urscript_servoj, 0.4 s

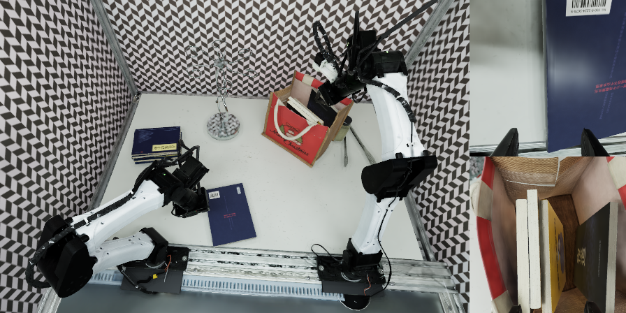R joints 9 114 136 -80 -11 -27, 446 -195 306, 47 27 -84, 61 -79 9, 38. L joints -36 58 37 -54 9 -52, 139 172 80, 9 -27 -96, 25 -92 29, 38. Camera -170 45 867, 55 3 -83, 6 -100 0
servoj([0.1607, 1.9848, 2.3823, -1.4031, -0.1939, -0.4677]) # right
rq_move(153) # right
servoj([-0.6255, 1.0040, 0.6394, -0.9472, 0.1521, -0.9118]) # left
rq_move(150) # left

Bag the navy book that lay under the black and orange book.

servoj([0.0499, 1.7689, 2.1770, -1.4306, -0.2517, -0.1627]) # right
rq_move(23) # right
servoj([-0.6552, 1.1001, 0.4982, -0.6826, 0.1432, -0.9561]) # left
rq_move(153) # left
